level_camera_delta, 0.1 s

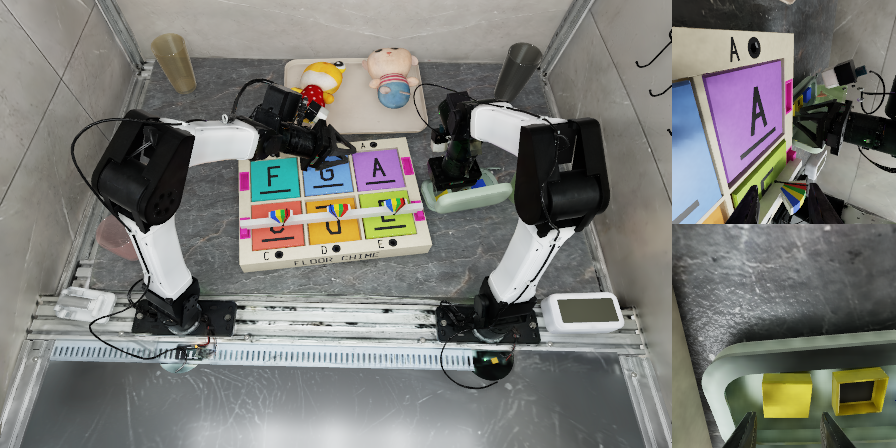R 257 801 500, 0 100 -1, 98 0 18, 39. L 26 716 536, 86 50 10, 49 -87 5, 27. Camera 840, 0 89 45, 100 -1 0

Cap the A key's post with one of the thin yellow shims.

R500508504502502499499 L500500500500500500500
